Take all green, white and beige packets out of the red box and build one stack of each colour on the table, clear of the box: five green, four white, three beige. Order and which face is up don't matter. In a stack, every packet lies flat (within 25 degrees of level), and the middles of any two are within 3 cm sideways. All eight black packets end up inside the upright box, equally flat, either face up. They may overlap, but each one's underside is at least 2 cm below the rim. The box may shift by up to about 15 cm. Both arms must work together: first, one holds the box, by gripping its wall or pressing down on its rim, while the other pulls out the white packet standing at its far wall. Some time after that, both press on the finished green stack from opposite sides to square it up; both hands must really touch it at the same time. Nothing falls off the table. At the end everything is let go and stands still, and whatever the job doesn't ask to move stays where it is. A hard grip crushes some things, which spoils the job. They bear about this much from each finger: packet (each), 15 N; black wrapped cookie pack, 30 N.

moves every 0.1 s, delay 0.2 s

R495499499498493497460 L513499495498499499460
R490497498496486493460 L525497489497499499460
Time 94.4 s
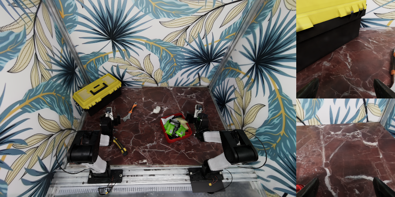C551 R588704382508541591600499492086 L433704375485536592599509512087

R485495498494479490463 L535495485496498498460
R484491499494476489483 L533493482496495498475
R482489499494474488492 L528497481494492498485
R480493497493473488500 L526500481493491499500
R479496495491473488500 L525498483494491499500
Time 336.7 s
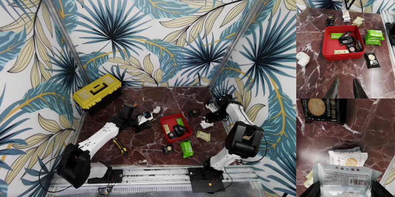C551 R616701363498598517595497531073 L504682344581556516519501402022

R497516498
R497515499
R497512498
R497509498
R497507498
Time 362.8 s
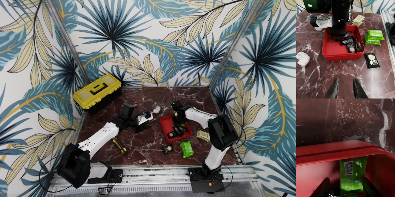C551 R562719367512597522597484520052 L504682344581556516519501402022

R497505494497500507500
R497505494497500506500
R496504494497500506500
R497504494497500506495
R497504494497500506495
R496504494497500506495
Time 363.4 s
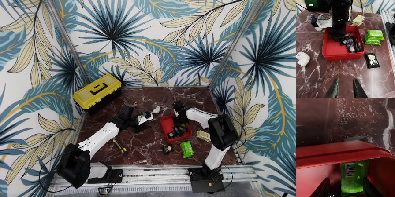C551 R562720367508597521597488519051 L504682344581556516519501402022

R495504493498500506495
R494504493498500506495
R495505493497500506495
R495505493497500506500
R495505493497500506500
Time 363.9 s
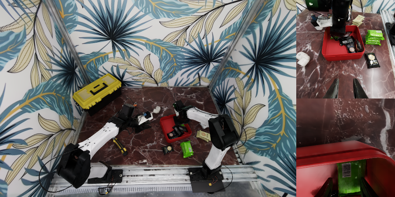C551 R562720367508597521597488519042 L504682344581556516519501402022

R495505493497500506500
R495505493497500506500
R495505493497500506500
R495505493497500506500
R495505493497500506500
R495505493497500506500
R495505493497500506500
R495505493497500506500
R494504493497500506500
R494504493497500506500
R494504493497500506500
R494504493497500506505
R494503493497500506505
R494503493497500505500
R496503493497500504500
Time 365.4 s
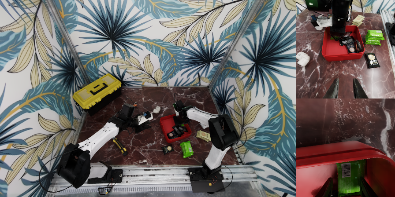C551 R562720367508597521598488519043 L504682344581556516519501402022

R496503493497500504495
R497503493497500504495
R497503493497500504495
R496503493497500504500
R496503493497500504500
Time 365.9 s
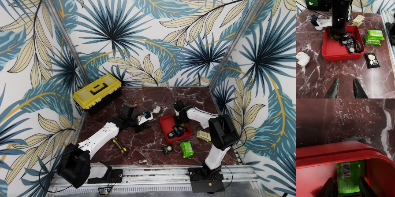C551 R562720367507597521598489519040 L504682344581556516519501402022

R496503493497500504500
R496503493497500504500
R496503493497500504500
R496503493497500504500
R496503493497500504500
R496503493497500504500
R496503493497500504500
R496503493497500504500
R496503493497500504500
R496503493497500504500
R496503493497500504500
R495500493497500504500
R495498493497500504500
R496494493497500504500
R496491494498500503500
R497488495498500503506
R499486496498500502506
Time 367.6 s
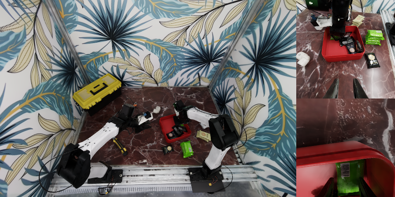C551 R561720367505598521598491519038 L504682344581556516519501402022

R500487496
R502487498
R503488500
R504488501
R504488501
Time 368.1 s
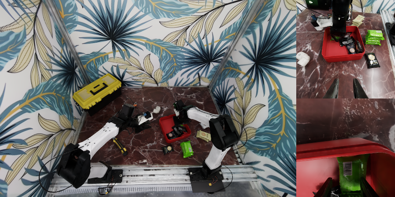C551 R560719366502598518598494520044 L504682344581556516519501402022

R504488502
R503489502
R502491504
R501495503
R501498503
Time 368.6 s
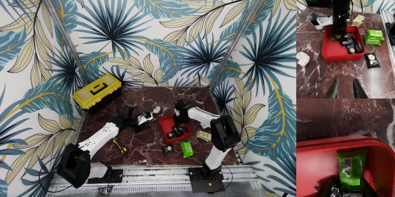C551 R560717365502598517598495520044 L504682344581556516519501402022

R501500502
R501500502
R501500502
R501500502
R501500502
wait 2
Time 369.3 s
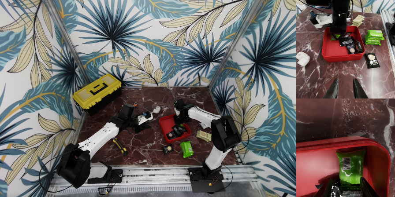C551 R560716365502598518598494520044 L504682344581556516519501402022

hold
R500501502499500497505 L506513504
R500503503498500493505 L513526508
R501505504496499490500 L519538512
R502511499494499491500 L515531509
R504515493494500490500 L516526512502498499500
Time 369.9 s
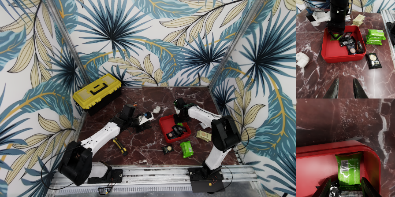C551 R560714368505598521598491519048 L506686345581557515518500402022

R506515491496500489500 L518524516504498498500
R506514493498500487500 L522533517503498498500
R505513494498500490500 L515528513
R505514494497501492500 L516526513503498499500
R505513494497501495500 L518522515504498498500
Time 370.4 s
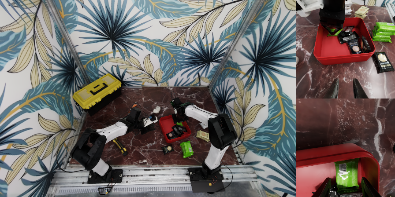C551 R561715369515597521596481520048 L513700348580558514518498402022

R503514494496500496500 L520526515503498499500
R502514494496500497500 L516523513502498499500
R501516493496500497500 L514511513504498498500
R501517493496500498500 L514502513505498497500
R501517493496500498500 L515500512504499498500
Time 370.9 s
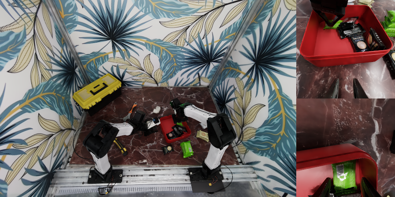C551 R562716369518596522596478519048 L518712351580559513518498402022

R501518493496500498500 L516501511503499498500
R501518492496500498500 L512501509502499499500
R501517492496500498500 L507501507
R499517491495500499500 L504500506
R497516491495500500500 L503500506
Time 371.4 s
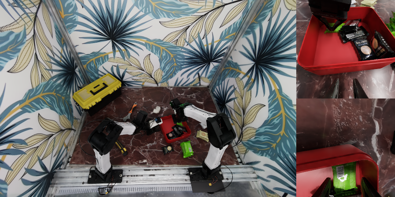C551 R562716369518596522596478519048 L522713353581557514518500402022

R494516490494499502500 L503500506
R491515489493499504500 L503500505
R489515489493499506500 L503500504
R487515489493499507500 L502500503
R488514490494499506500
R489513491494500505500
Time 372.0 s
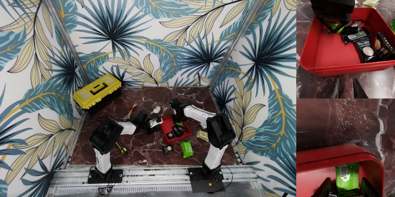C551 R560717369515597521596481519048 L523713354581557516519501402022

R492513492494500504500
R493512492495500503500
R495512493495499502500
R495512494496499501500
R496512494496499501500
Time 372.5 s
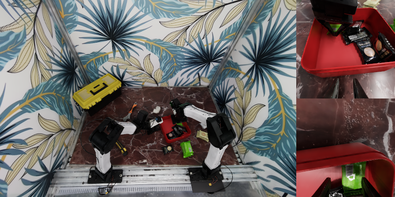C551 R558717368511598519597486519048 L523713355581557516519501402022

R496512494496499501500
R497511494496500500500
R497508495
R498504496
R499502498
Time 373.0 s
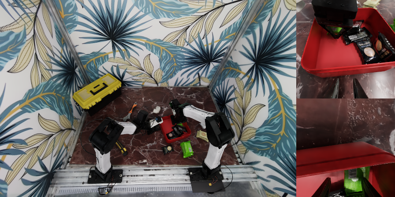C551 R558719367510598516597487520048 L523713355581557516519501402022

R500501498
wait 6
R503500500500499499500
R505498501500499497500
R508498501501499496500
R510498502501499494500
R512499502502499493500
R515499502502499493500
R516499502502499493500
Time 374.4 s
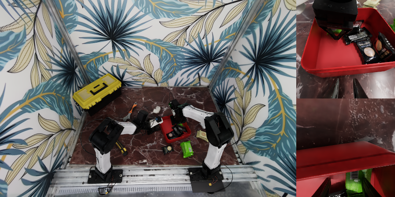C551 R558720367511598516597486520048 L523713355581557516519501402022

R515499503502499493500
R514498503502500494500
R514499503501500495500
R513500503501500496500
R511500503501500496500
